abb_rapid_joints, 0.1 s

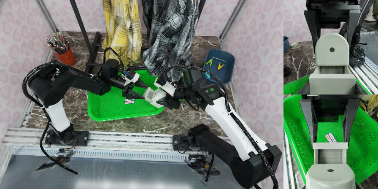R joints 25 47 41 -47 -30 -34, 165 -133 180, 24 67 -71, 94 -34 -1, 56. L joints -40 102 41 46 70 15, 192 -57 167, -33 -94 -8, -94 33 1, 56. Camera -188 -47 857, 47 0 -88, 4 -100 2
T_ROB_R: MoveAbsJ [25.4,47.0,41.1,-47.0,-29.9,-33.9], vmax, fine, tool0;
T_ROB_R: g_MoveTo 55.7;
T_ROB_L: MoveAbsJ [-39.9,102.1,41.3,45.9,69.6,14.5], vmax, fine, tool0;
T_ROB_L: g_MoveTo 55.6;

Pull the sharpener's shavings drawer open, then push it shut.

T_ROB_R: MoveAbsJ [24.9,47.0,41.1,-47.3,-29.7,-34.0], vmax, fine, tool0;
T_ROB_R: g_MoveTo 15.6;
T_ROB_L: MoveAbsJ [-42.2,104.7,41.7,49.5,67.9,12.9], vmax, fine, tool0;
T_ROB_L: g_MoveTo 51.4;
